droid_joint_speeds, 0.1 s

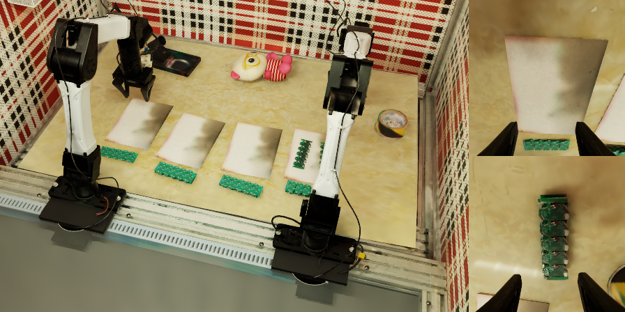R joints -2 136 124 -66 -3 -12, 510 -307 74, 19 5 -98, 19 -98 -1, 58. L joints -3 105 80 -65 0 -2, 333 290 90, -1 1 -100, 0 -100 -1, 58. Camera -705 -290 1068, 66 18 -73, 26 -97 0

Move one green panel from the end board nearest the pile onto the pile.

[0.08, -0.47, -0.52, -0.04, 0.05, 0.17, 0.34, 0.00, 0.00, 0.00, 0.00, 0.00, 0.00, 0.35]
